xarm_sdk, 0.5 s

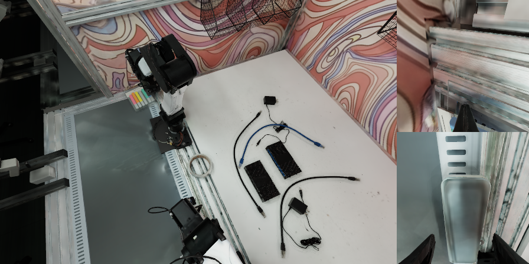R -61 -126 39, -1 -2 -100, 100 -2 -1, 72. L -45 558 14, 1 44 -90, 12 -89 -44, 0. Camera -62 -102 710, 18 44 -88, 92 -38 0
right.set_servo_cartesian([-61.0, -125.8, 39.4, -179.6, 1.0, 88.9])
right.set_gripper_position(667)
left.set_servo_cartesian([-45.4, 557.6, 13.7, -153.9, -3.3, 5.9])
left.set_gripper_position(0)

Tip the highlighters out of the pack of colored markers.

right.set_servo_cartesian([-59.3, -127.9, 30.2, -180.2, 1.8, 88.9])
right.set_gripper_position(671)
left.set_servo_cartesian([-119.9, 558.8, 20.0, -153.4, -12.8, 20.4])
